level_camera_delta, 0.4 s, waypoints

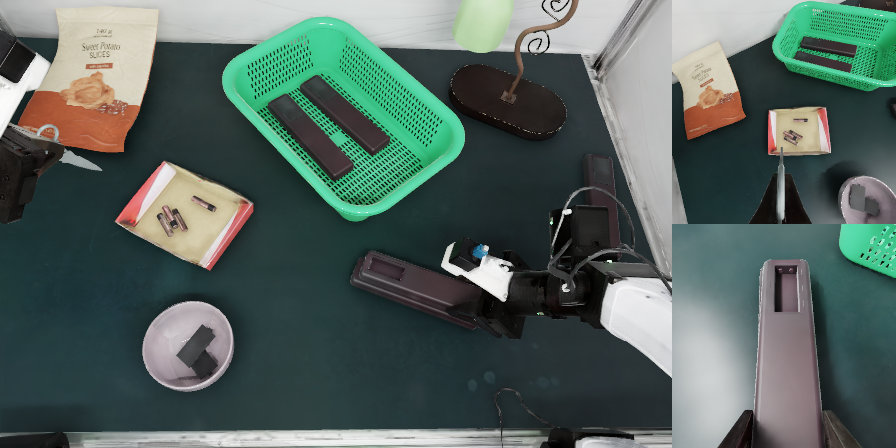R 214 682 249, -60 76 25, 37 0 93, 47. L -265 424 298, 28 69 66, 87 10 -48, 4. Camera 728, 4 88 47, 100 -5 0

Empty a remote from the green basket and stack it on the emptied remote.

R494495498501498505453 L499500499500501500496
